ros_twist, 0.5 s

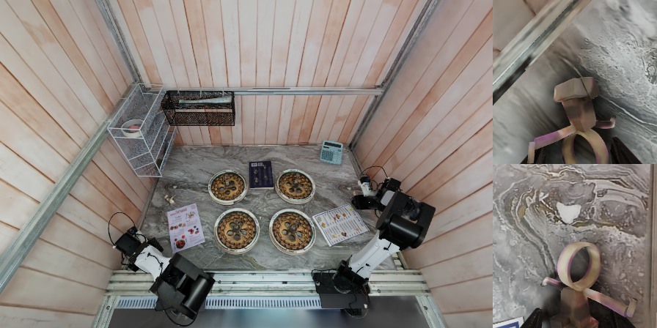R 347 -496 17, 49 3 -87, 6 -100 -1, 51. L 125 474 19, 37 33 -87, 67 -74 1, 49. Camera -138 49 907, 64 1 -77, 0 -100 -2

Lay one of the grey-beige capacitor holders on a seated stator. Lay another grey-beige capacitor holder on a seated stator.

right_twist: {linear: {x: 0.000, y: -0.001, z: 0.000}, angular: {x: -0.01, y: -0.01, z: 0.00}}
right_gripper: {position: 0.012}
left_twist: {linear: {x: -0.001, y: 0.001, z: 0.000}, angular: {x: 0.00, y: 0.00, z: 0.01}}
left_gripper: {position: 0.008}
